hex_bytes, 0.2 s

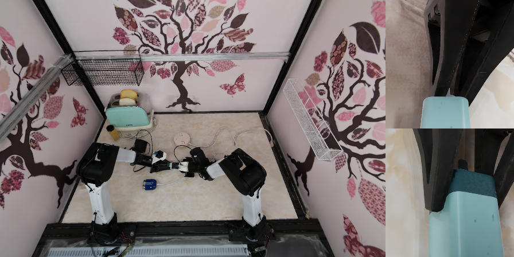R -88 849 433, -77 57 28, 4 -40 92, 12. L -145 844 438, 92 40 -3, -3 0 -100, 26. Camera 869, -1 77 64, 100 1 0

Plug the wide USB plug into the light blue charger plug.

6F27CB7C77FE714878FFF7417C878087975F793FFF
